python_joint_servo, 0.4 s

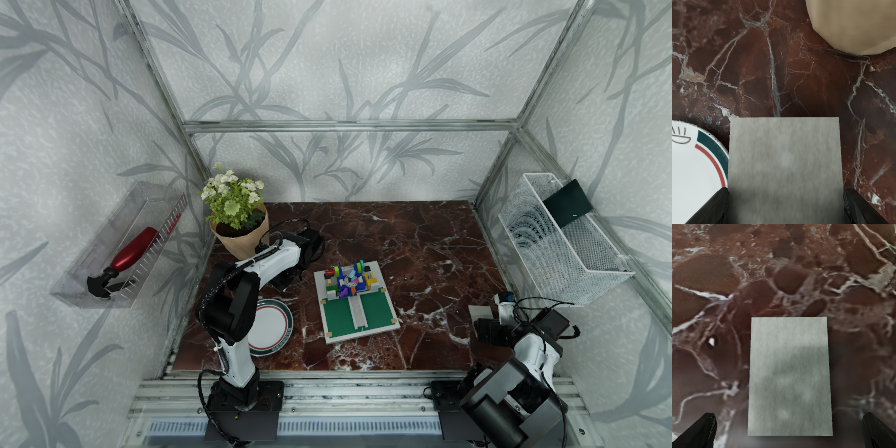R joints -53 55 21 -31 -26 -44, 179 -420 52, 57 -4 -82, -6 -100 0, 91. L joints -25 105 74 -59 -36 -88, 331 251 97, 22 51 -83, 89 -45 -4, 71. Camera -125 54 902, 64 0 -77, 0 -100 -1
right.servo_j([-0.921, 0.966, 0.362, -0.537, -0.447, -0.762])
right.gripper.move(0.091)
left.servo_j([-0.441, 1.835, 1.289, -1.034, -0.622, -1.542])
left.gripper.move(0.071)

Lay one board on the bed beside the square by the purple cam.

right.gripper.move(0.092)
left.servo_j([-0.815, 1.778, 1.394, -1.165, -0.628, -1.543])
left.gripper.move(0.030)
